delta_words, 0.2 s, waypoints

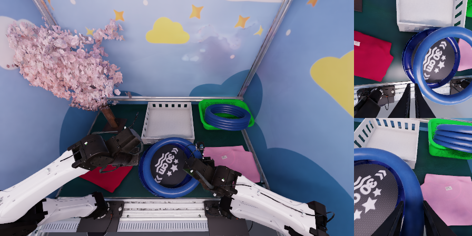R 119 627 243, -2 70 71, 99 -6 9, 39. L -179 557 222, 14 93 33, 99 -15 1, 10. Camera 795, 1 77 63, 100 -1 0

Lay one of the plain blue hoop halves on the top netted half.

R left 28 down 16 near 2 tipaway 3 cw 5 tipleft 2 close 21 L right 0 close 1
